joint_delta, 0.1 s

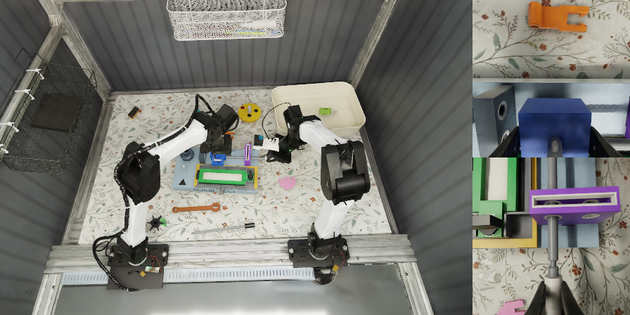R joints 9 102 69 -49 -29 -73, 326 -163 74, 3 51 -86, 100 -9 -2, 16. L joints -41 119 100 -58 -10 -35, 363 29 89, 28 -1 -96, -9 -100 -1, 60. Camera -182 -48 959, 50 1 -86, -3 -100 -3

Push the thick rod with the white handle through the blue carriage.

R520510509516496517496 L500498498503503500498
